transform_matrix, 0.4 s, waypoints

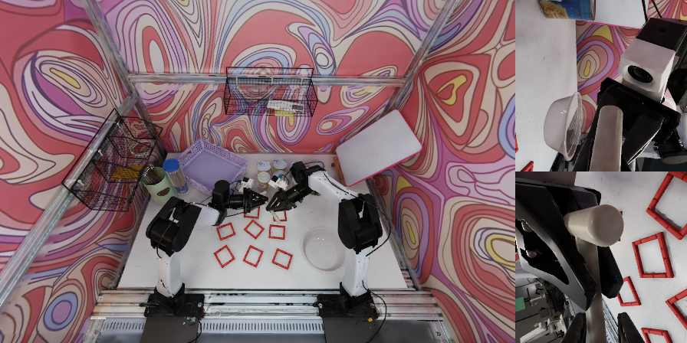R 314 -40 145, -27 80 -53, 23 -48 -85, 23. L 352 -16 150, 10 -99 -7, 5 -6 100, 12. Camera -101 17 896, 63 0 -78, 0 -100 1
right matrix: 0.934 0.227 -0.275 0.314 0.353 -0.482 0.802 -0.040 0.050 -0.846 -0.531 0.145; gripper: 0.023
left matrix: 0.994 0.050 0.095 0.352 0.098 -0.063 -0.993 -0.016 -0.044 0.997 -0.068 0.150; gripper: 0.012

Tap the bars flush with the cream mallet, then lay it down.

right matrix: 0.934 0.243 -0.261 0.311 0.351 -0.490 0.798 -0.038 0.066 -0.837 -0.543 0.148; gripper: 0.000
left matrix: 0.995 0.045 0.089 0.351 0.092 -0.062 -0.994 -0.016 -0.039 0.997 -0.066 0.151; gripper: 0.000
